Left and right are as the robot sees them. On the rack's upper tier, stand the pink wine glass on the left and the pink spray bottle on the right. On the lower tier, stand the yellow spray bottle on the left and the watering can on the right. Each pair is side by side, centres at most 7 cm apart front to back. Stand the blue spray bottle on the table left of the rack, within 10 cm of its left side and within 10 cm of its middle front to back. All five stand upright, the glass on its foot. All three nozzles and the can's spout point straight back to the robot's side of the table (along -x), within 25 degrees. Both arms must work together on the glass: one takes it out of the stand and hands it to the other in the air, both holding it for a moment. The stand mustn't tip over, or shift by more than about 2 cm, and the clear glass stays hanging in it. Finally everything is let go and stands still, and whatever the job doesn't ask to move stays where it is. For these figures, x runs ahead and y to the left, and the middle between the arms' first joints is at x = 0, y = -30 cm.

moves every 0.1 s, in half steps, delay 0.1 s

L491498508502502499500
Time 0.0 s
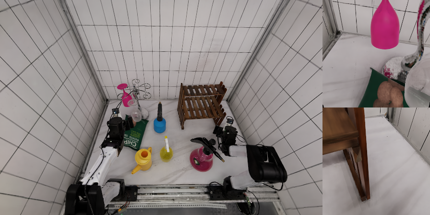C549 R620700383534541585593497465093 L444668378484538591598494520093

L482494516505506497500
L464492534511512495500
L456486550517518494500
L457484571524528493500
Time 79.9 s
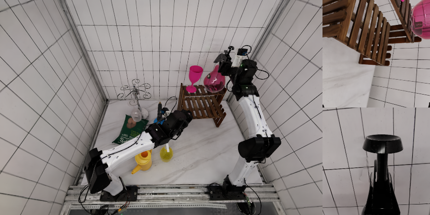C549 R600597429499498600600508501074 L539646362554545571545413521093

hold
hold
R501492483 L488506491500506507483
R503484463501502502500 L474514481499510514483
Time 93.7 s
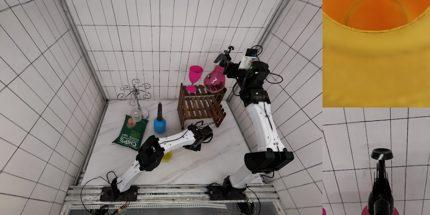C549 R600589414499496600600508501075 L554703347507597522597499476025

L501504497
hold
hold
hold
L502500499500502500540
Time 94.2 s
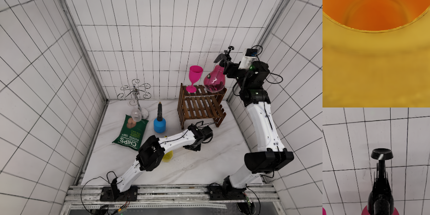C549 R600589414499496600600508501075 L554703347506597522597499477025

L500500500500502500540
L500500500500502500540
L499500498498502501513
L498502497498500501508
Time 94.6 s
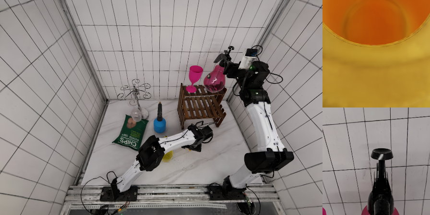C549 R600589414499496600600508501075 L554703348506597523597499477070

hold
hold
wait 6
R501518490493502500500 L500480496
R502534480485504502500 L498460492
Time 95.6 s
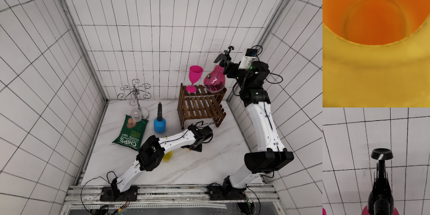C549 R600589414499496600600508501075 L554703348506597523597499477075

R495566461474506504500 L497430488
R486590443464508506500 L498408485
R470610424458508507500 L491402482502498496500
R452620417454508509500 L486408481
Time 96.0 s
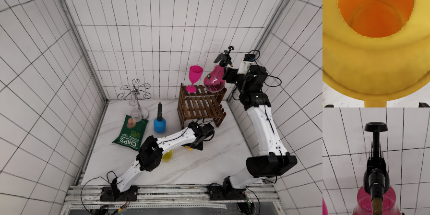C549 R600598410502508600600509497075 L554695347507597523597499477075

R442632413451508509500 L467418496502496496518
R443638415450512507500 L458414516505494492518
R448642415449512505500 L436410541510490489510
R450642414451514504500 L418398564513488487500
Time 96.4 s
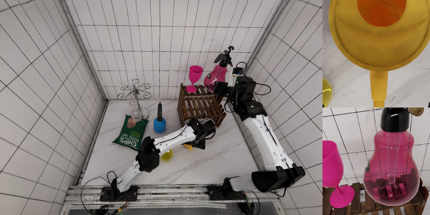C549 R588616397502529596599512495075 L551687346506597523597499478093

R454640409453514503500 L400394578513488487500
R454638406454516502500 L395398578515490486500
R458634404457516503500 L384416564513490490500
R459632403459516502500 L376432550511490491500
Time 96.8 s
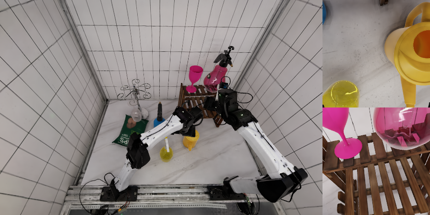C549 R578634386502548588599512491075 L538676357508596527599496486093

R464632403458516500500 L378440542510490489500
R464630403460516499500 L385446538512490488500
R465628400461516498500 L404450531512492485500
R466628399461516498500 L419456524513494487500
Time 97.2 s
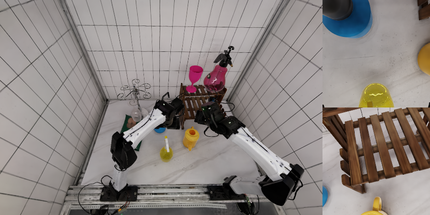C549 R566655371503566575598511486075 L513671365504596528600496497093

R470628397462516495500 L445462517513496487500
R471630398463518492500 L460466515512498488500
R475626401464516491500 L483468510512502488500
R479616405467516492500 L496470509510502489500
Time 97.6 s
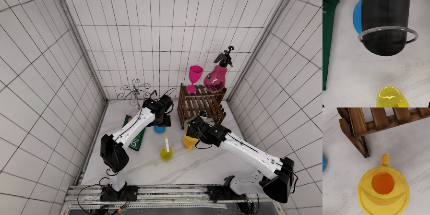C549 R557673356504578562598509483075 L502669367504595530600495501093

R489596417471516492500 L504470507510504489500
R492582425474514492500 L505470504510502489500
R499568437479512492500 L506470506511502491500
R506558445480510491500 L503470505511502491500
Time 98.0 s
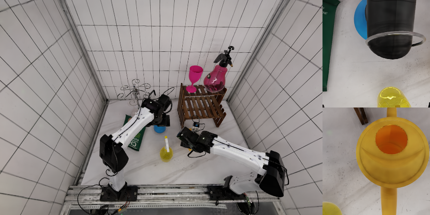C549 R551686346506585552597506478075 L501669368505595530600494501093

R515540460485508491500 L502472503509502492500
R520528471489506490500 L502480503506500494500
R525522475491502489500 L501492502
R526520477492500486500
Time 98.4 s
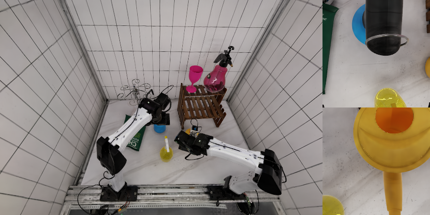C549 R549689343507587549596507474075 L501665368509594534600491500093

R524520478492500486500
R522518479493500488500
R521516480493500488500
R516510488495500491500
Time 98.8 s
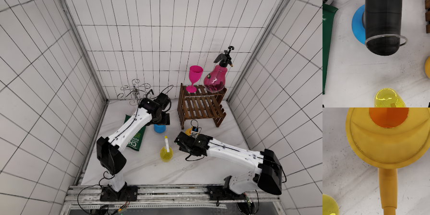C549 R550691341509588547596504474075 L502665368509594534600490499093

R509504495
R503502498
hold
hold
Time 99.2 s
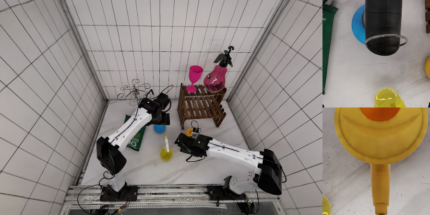C549 R552692340511588545596501474075 L502665368509594534600490499093

hold
R502518508500498500500
R506536513500496500500
R505546520
R499540529
R491530531503496505500
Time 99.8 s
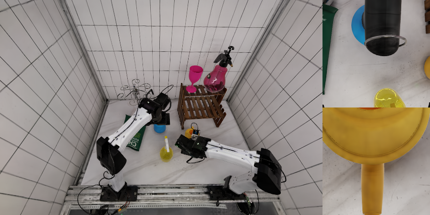C549 R554698340514589544597498474075 L502665368510593534600490499093

R489522528504494507500 L500504500
R489516523503494505500
R490512522503496505500
R492512521503496505500
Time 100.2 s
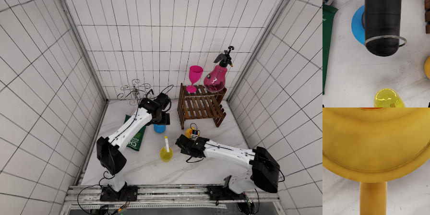C549 R554702342513589544597498475075 L502665368509593534600490500093

R494514520
R494514518
R493512519
R493506516
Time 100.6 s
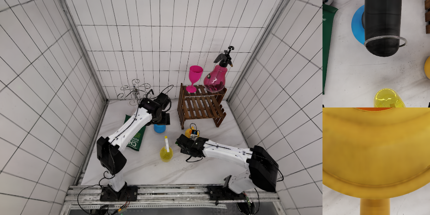C549 R554705344513589545597499475075 L502665368509594534600490500093

R494502513
R495498510
R495498510
R496498509
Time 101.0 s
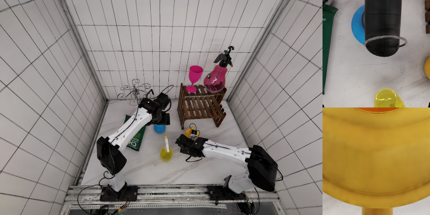C549 R554705345512588545597499475075 L502665368509594534600490500093

R496498509
R497498507
R498498504
hold
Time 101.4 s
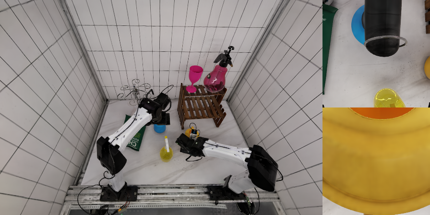C549 R554705346511588545597500476075 L502665368509594534600490500093

hold
hold
hold
R500500500500502500460
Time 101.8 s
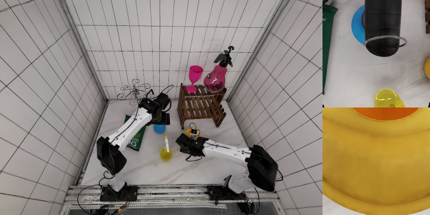C549 R554705346511588546597501476075 L502665368509594534600490500093

R500500500500502500460
R500500500500502500460
R500500500500502500465
R500500500500500500474
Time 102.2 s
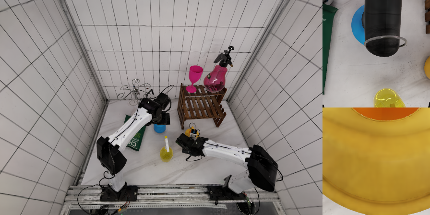C549 R554705346511588546597501476025 L502665368509594534600490500093

R500500500500500500477
R500500500500500500477
R500500500500500500477
R500488500
R500476500
R500460500
R498446501
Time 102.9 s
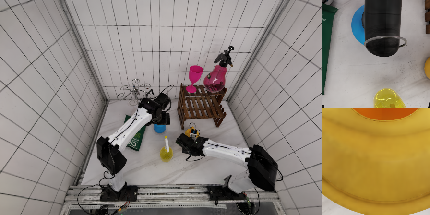C549 R554705345511589545597500477024 L502665368509594534600490500093

R498444504
R498448504
R499460503
R499470503
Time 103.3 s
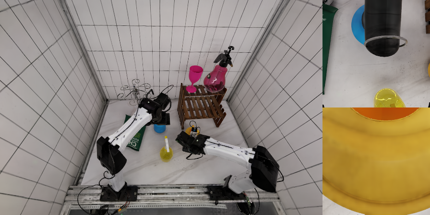C549 R554700345512589544597499477024 L502665368509594534600490500093

R499476503
R496476505
R494476506505500504490
R494476506506500506490
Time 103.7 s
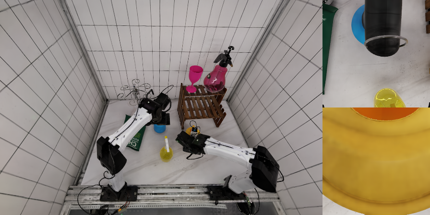C549 R554699345513589543597498477024 L502665368509594534600490500093

R494478506505500504490
R498486504
R498494504
hold
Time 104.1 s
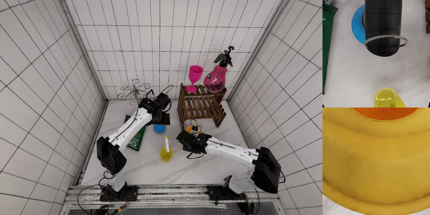C549 R553697346510589545597500477024 L502665368509594534600490500093

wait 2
R512484500
R521466499497498499490
R541436498
R555414497495494499490
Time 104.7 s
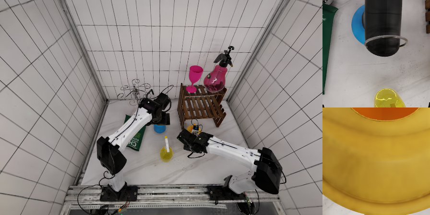C549 R555694346511589545597500476024 L502665368509594534600490500093

R571396497492490495490
R582390499489486493490
R584396507486484492490
R584406514485482491490
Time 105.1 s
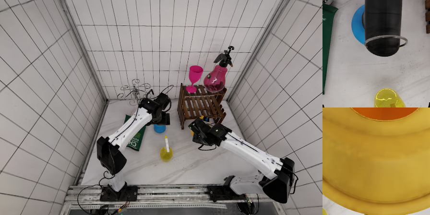C549 R566674350509588547597503475024 L502665368509594534600490500093

R576424529482478490490
R567436541483474492490
R564456559480472494490
R561472573479468496490
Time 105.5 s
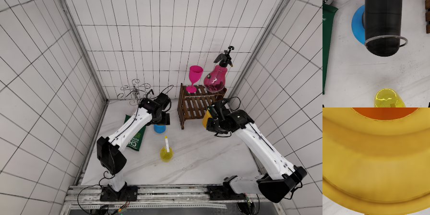C549 R581657357511589545597501476024 L502665368509594534600490500093

R561488577480466498490
R561498577484464500490
R557512566491464501490
R554522561498464504490
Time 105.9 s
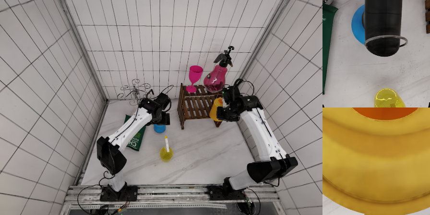C549 R596653370510591539598497483024 L502665368509594534600490500093

R537530550506464506490
R524532551516464507490
R503538547519468507490
R489530544520472506490
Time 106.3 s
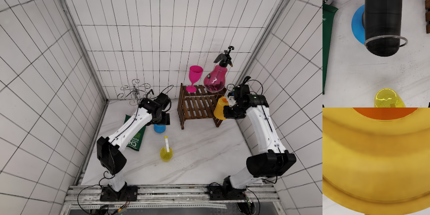C549 R606658375506592538600496493024 L502665368509594534600490500093

R482516546520480506490
R482514546520486506490
R485520544516490507490
R485528540510492505490
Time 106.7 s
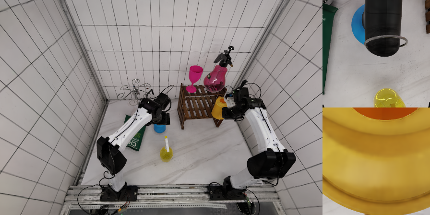C549 R606662379503590543600497500024 L502665368509594534600490500093

R485528540510492505490
R485532540508492505490
R486530534506492506490
R484524528504494507490
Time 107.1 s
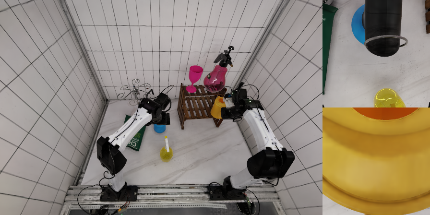C549 R606665382503589545600497500024 L502665368509594534600490500093

R486518523504494507490
R484518519503494505490
R485518518501494506490
R486518516501494506490
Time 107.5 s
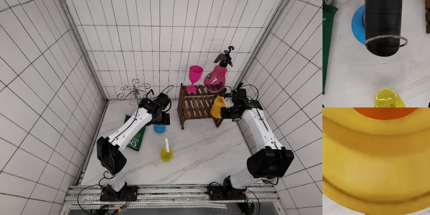C549 R606665383503588547600497500024 L502665368509594534600490500093

R488516515501494506490
R492510510502496503490
R494502506
R498498504
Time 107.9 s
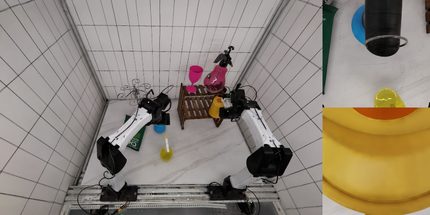C549 R604668385500588547600500502024 L502665368509594534600490500093

hold
hold
hold
R499500498497500499540
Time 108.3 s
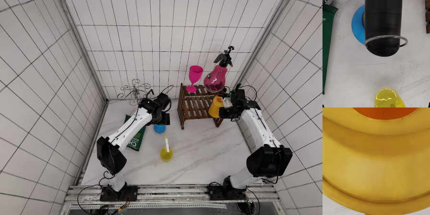C549 R604667385499588548600500502024 L502665368509594534600490500093

R499500498499500498540
R499500498497500499540
R501500497500500500515
R501500497500500500509
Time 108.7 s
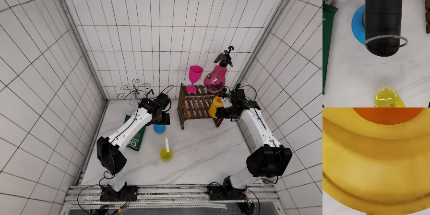C549 R604668385499588547600500502070 L502665368509594534600490500093

hold
hold
hold
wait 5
R503480489 L511498487503498501471
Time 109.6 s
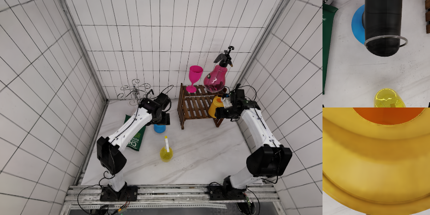C549 R604668385499588547600500503075 L502665368509594534600490500093

R504460479 L519496474505496504471
R502436466 L533494450510490505485
R502412457 L545488428516486507500
R501416455 L546484406523480507500
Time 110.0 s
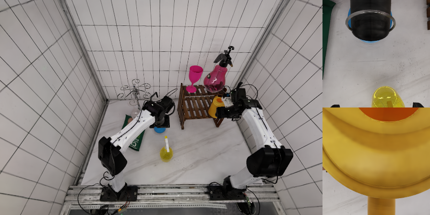C549 R604663383499588547600500503075 L506667363506594534600494500064

R502434457 L542478397529472506500
R501466467 L528482401531470505500
R503486477494502501500 L512490408531468505500
R502494485 L494496429526470505500
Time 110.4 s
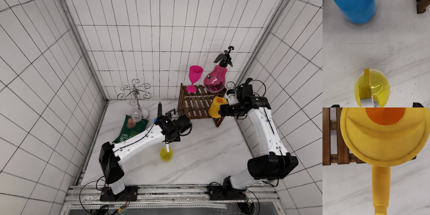C549 R604654379499587548600499503075 L517668345500590544600498504064

R502490492 L485494441525472503500
R502488496 L481488458523478503500
R502488496 L480484468519482500500
R503490498 L478482483514486501500
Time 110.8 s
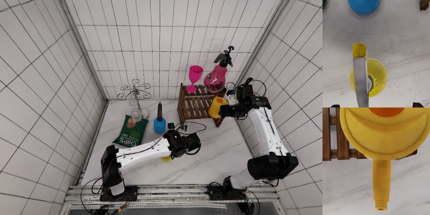C549 R604654378499588547600499503075 L520671335494585552599499513064

R503496498 L475480494510490501500
R502496499 L476480498507494503500
L476482498507496503500
L477482497
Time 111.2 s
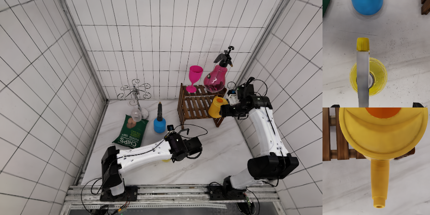C549 R604653377499588547600499503075 L519671334492583555598498517064

L479482496
L484484496
L489490497
L495496499
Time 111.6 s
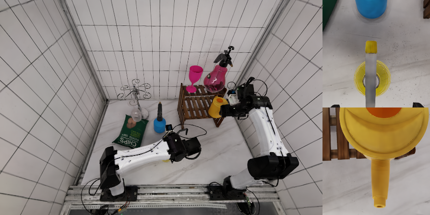C549 R604653377499588547600500503075 L517669333491582557598498518064

hold
hold
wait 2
L498510508500502500500
L495520515500504500500
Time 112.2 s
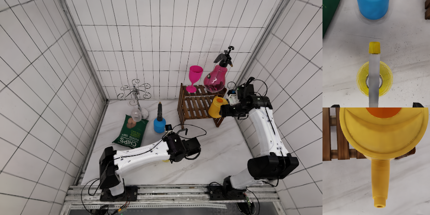C549 R604653377499588547600500503075 L516668333490582557598499518064

L494534525
L498538532501506497500
L503530531502504496500
L511526529501504495500
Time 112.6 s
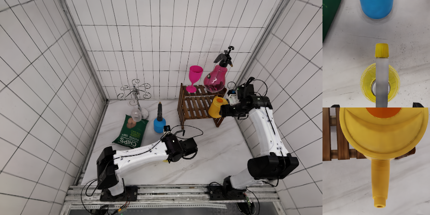C549 R604653377499588547600500503075 L514674335489582557599502517064

L514520527502504492500
L511520526501504495500
L507520524501502495500
L510514520501502495500
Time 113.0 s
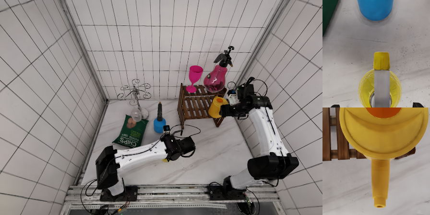C549 R604653377499588547600500503075 L514677338489581557599501516064

L509514518501502495500
L509514518
L507516519
L506514517
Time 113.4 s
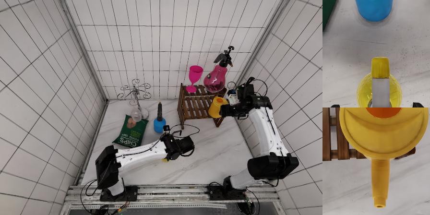C549 R604653377499588547600500503075 L514680340490581558599501516064

L507510515
L506506510
L508504509
L505504509
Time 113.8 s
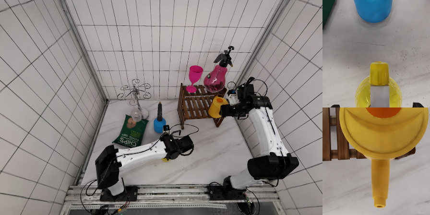C549 R604653377499588547600500503075 L514681341491581558599500515064

L505504509
L503506505
L504506502
L503504498
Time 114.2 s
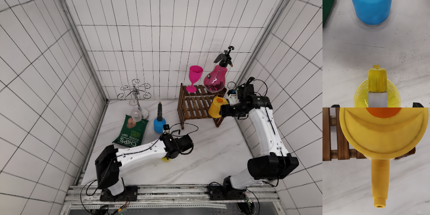C549 R604653377499588547600500503075 L514681342491581559599500515064

L503502498
hold
hold
hold
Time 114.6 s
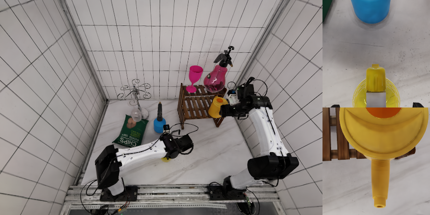C549 R604653377499588547600500503075 L514681342492581558599499515064

hold
L500500500498500501460
L500500500500500500460
L500500500500500500460
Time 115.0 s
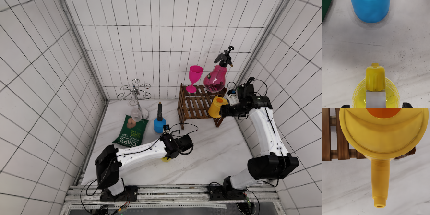C549 R604653377499588547600500503075 L514681342492581558599499515046

L500500500500500500475
L500500500500500500487
L500500500500500500488
L500500500500500500488
hold
L500488500
L500476500
L501460502
